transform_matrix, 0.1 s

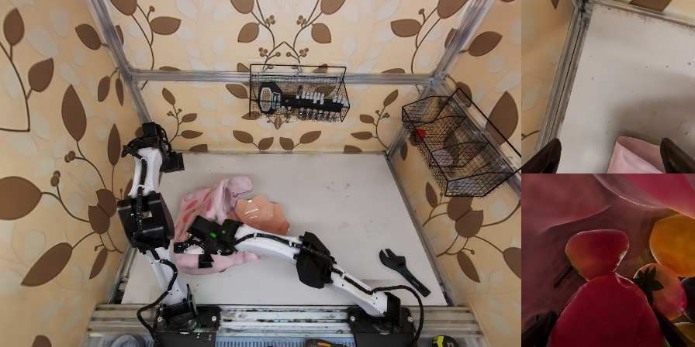R 209 284 48, 13 48 -87, 96 14 22, 85. L 478 429 188, 44 11 -89, 25 -97 0, 86. Camera -140 83 917, 63 -1 -77, 0 -100 1
right matrix: -0.230 0.964 0.131 0.209 0.865 0.142 0.481 0.284 0.445 0.224 -0.867 0.048; gripper: 0.085
left matrix: 0.865 0.248 0.436 0.478 0.222 -0.969 0.111 0.429 0.450 0.001 -0.893 0.188; gripper: 0.086

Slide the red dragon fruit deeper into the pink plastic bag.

right matrix: -0.258 0.958 0.125 0.208 0.830 0.154 0.536 0.296 0.494 0.242 -0.835 0.062
left matrix: 0.866 0.247 0.435 0.478 0.221 -0.969 0.110 0.429 0.449 0.001 -0.894 0.188
